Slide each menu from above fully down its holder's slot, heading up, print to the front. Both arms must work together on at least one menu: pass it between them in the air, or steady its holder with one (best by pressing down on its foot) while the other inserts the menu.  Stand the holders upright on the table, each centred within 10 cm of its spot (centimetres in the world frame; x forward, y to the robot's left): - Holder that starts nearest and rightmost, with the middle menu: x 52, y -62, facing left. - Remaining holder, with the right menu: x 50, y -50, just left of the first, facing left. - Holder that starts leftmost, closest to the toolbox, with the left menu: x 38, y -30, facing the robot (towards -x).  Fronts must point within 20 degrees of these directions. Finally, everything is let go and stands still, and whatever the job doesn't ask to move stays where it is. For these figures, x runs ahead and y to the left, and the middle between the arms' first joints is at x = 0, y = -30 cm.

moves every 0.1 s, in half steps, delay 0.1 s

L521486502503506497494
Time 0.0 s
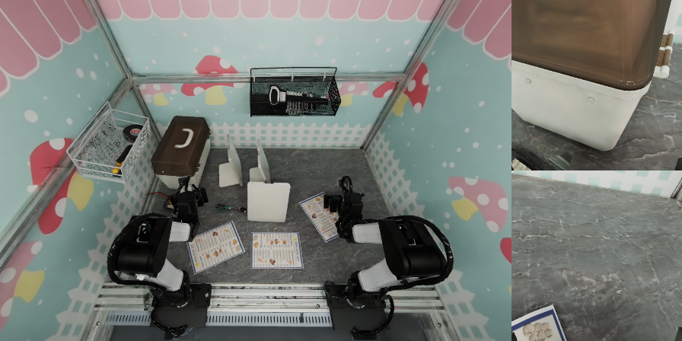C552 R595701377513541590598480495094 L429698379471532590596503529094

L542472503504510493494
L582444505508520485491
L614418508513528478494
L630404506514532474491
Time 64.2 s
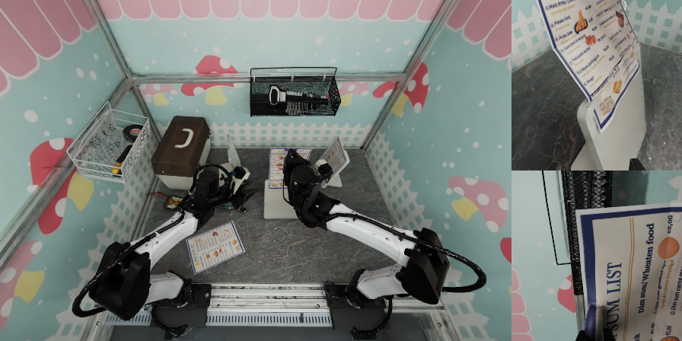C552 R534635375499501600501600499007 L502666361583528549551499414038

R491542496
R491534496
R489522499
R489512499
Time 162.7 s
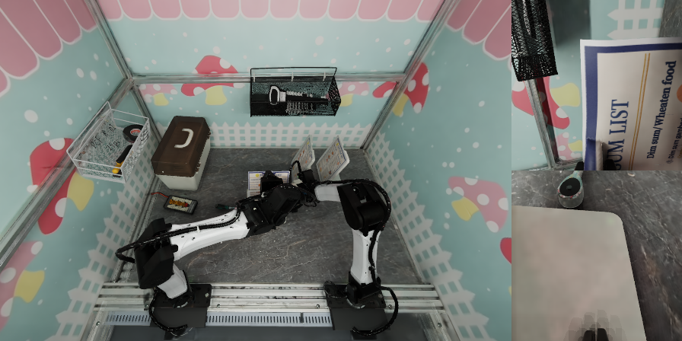C552 R525717370419558501502501600000 L514651364495521598497598479008

R501506498 L501510498
R501506498
R501506498
R501506498
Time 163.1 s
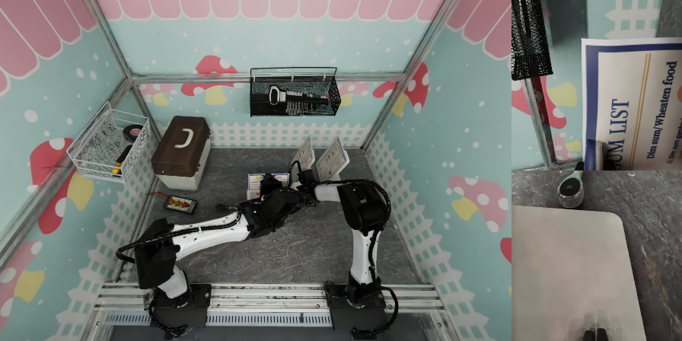C552 R525717370419558501502501600000 L514652363495520598498598480008

R501506498
R501506498
R501506498 L502504501
R501506498 L501504502
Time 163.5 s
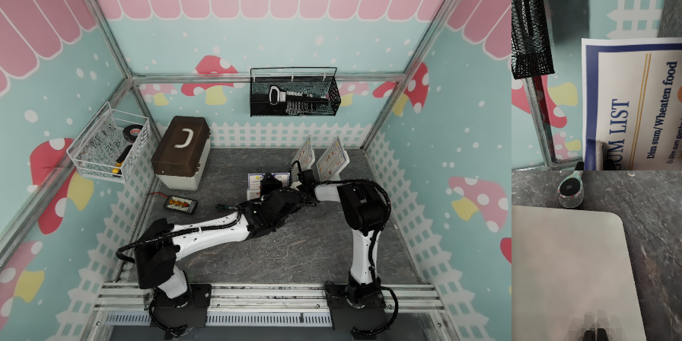C552 R525717370419558501502501600000 L514651363495520598500598480008

R501506498 L501506502
R501506498 L500506500
R501506498 L501506502
R501506498
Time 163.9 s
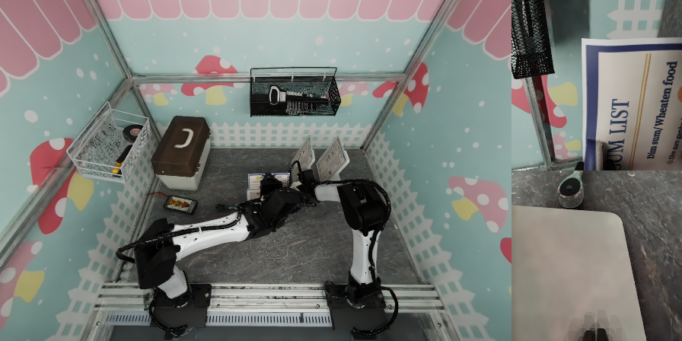C552 R525717370419558501502501600000 L514651363495519598500598481008

R501506498
R501506498
R501506498
R501506498
R501506498
R501506498
R501506498
R501506498
R501506498
R501506498 L501516498
R501506498 L501530496
R501506498 L500538494
R501506498 L502538493
R501506498 L504532493
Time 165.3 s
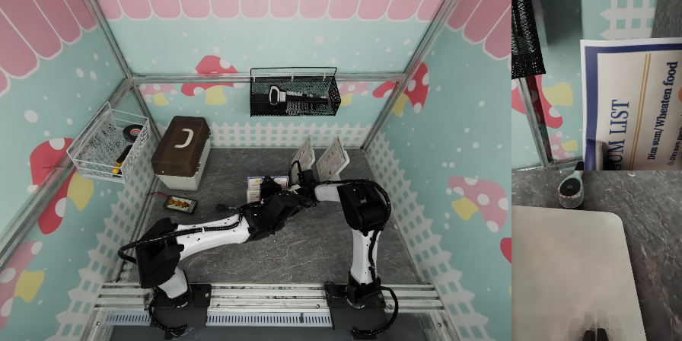C552 R525717370419558501502501600000 L514657363495520598498598480008

R501506498 L504532491
R501506498 L504534491
R501506498 L501538489
R501506498 L502524491
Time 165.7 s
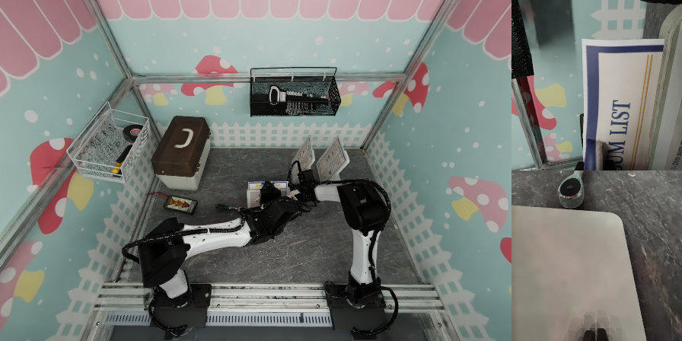C552 R525717370418558501502501600000 L514663362495520598499598480008

R501506498 L500516494
R501506498 L503508497
R501506498 L501508498
R501506498 L503506497
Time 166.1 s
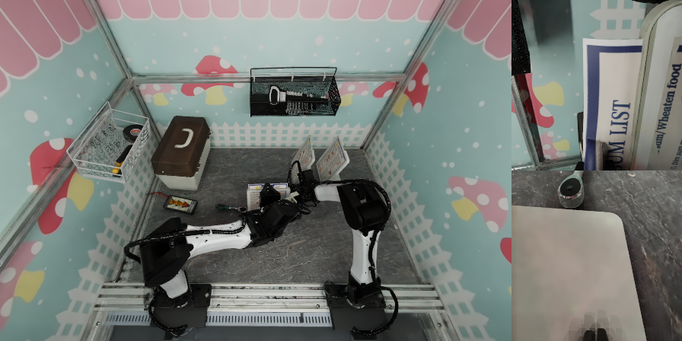C552 R525717370418558501502501600000 L514664361495519598500598481008

R501506498 L503506497
R501506498 L501504498
R501506498 L501504498
R501506498
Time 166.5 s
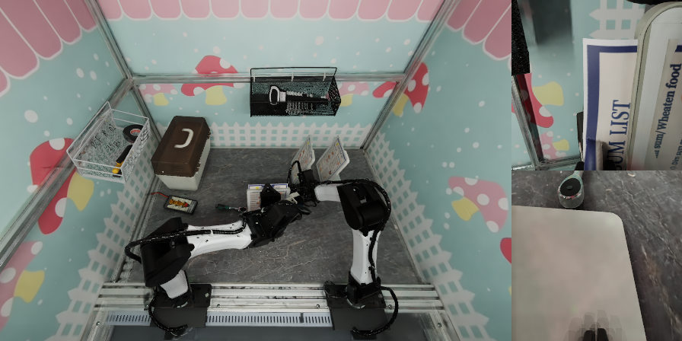C552 R525717370418558501502501600000 L514665361495519598500598481008

R501506498
R501506498
R501506498
R501506498 L500500500500500500514
R501506498 L500498500
R501506498 L501496496500500500505
R501506498 L500494492500500500495
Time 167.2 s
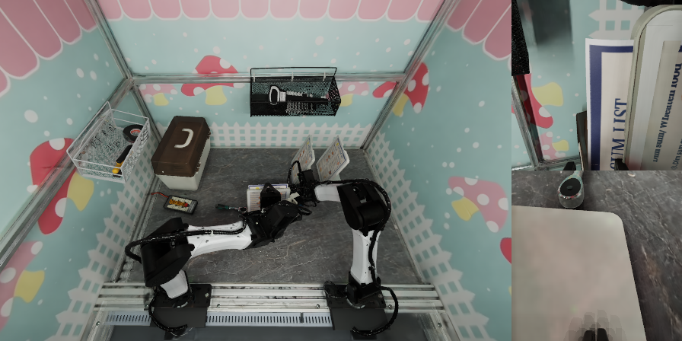C552 R525717370418558501502501600000 L514665361495519598500598481019

R501506498 L500492477
R501506498 L499488465
R501506498 L496482455501498498507
R501506498 L492476455501496498507
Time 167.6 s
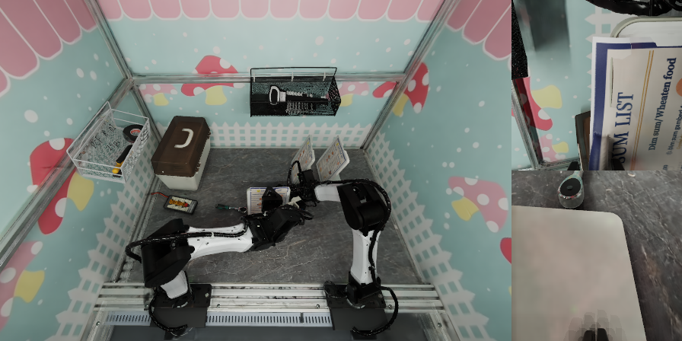C552 R525717370418558501502501600000 L516667357496520598498598479017

R501506498 L477462452503494495509
R501506498 L464452450505494495505
R501506498 L443438459504494493508
R501506498 L426436470505492495506
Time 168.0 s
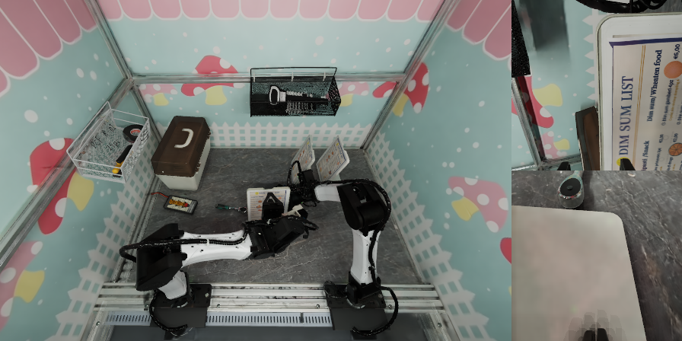C552 R525717370418558501502501600000 L515665349498521598497598479028

R501500498 L425446485503492497500
R501494498 L434458493502494499500
R503482497 L456474497
R506468498 L471482500
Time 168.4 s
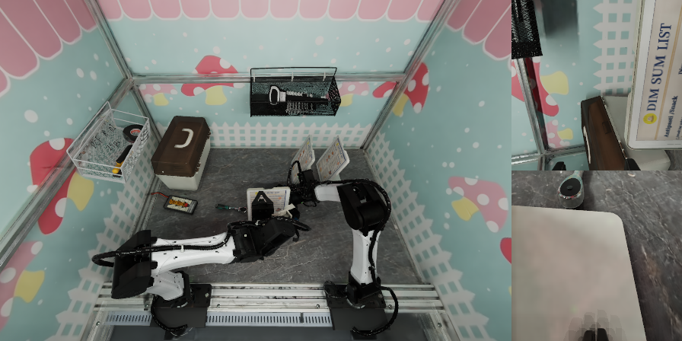C552 R525717370418558501502501600000 L507658346497520598500598480032

R520448499 L482486501
R531428500 L486486502
R553404504506502500500 L486486502
R569382517514502505500 L486484504
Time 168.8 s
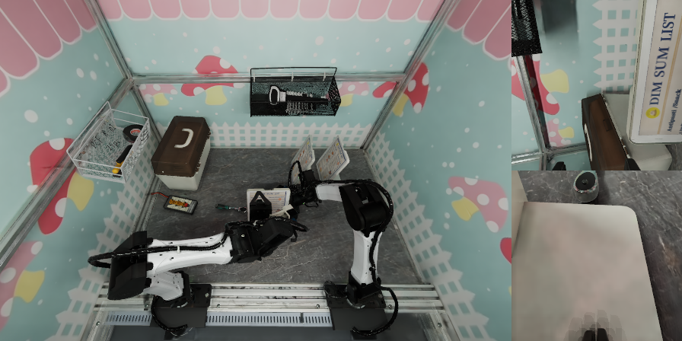C552 R528717366420560495501510599000 L506657345497520598498598480032

R566374528521500507500 L486484504
R553378529525498510500 L490488503
R524402520523494510500 L494494502
R506422515522494511500
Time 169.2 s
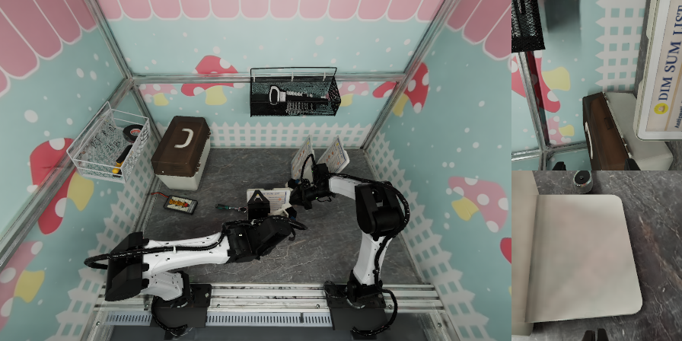C552 R539708368422562497505511599000 L504656346496520598500598480032

R494432516522494511500
R492434525524498512500
R491432529526498512500
R490432532526498514500
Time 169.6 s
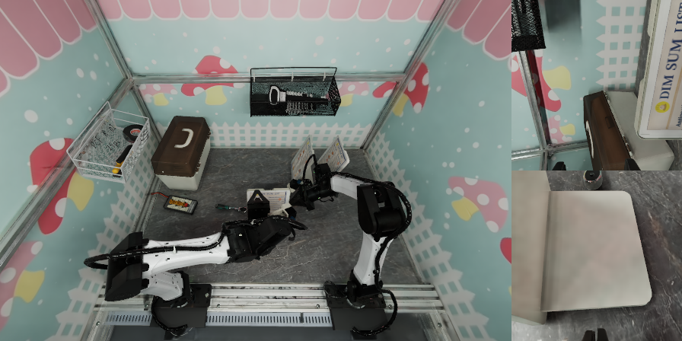C552 R540707366422562494503513599000 L504656346496520598500598480032

R492438531524498512500
R494454522519500509500
R497480513509500504500
R500498506
